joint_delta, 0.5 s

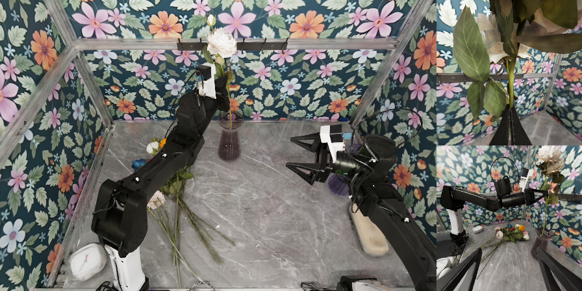R joints 3 66 51 18 -70 3, 293 -135 352, 30 95 0, 95 -30 -2, 86. L joints -26 106 90 29 1 -8, 521 47 416, 87 -44 23, -48 -87 12, 2. Camera -119 61 886, 63 0 -77, 0 -100 0

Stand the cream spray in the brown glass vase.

R500500500500500500499 L519576514475494444498
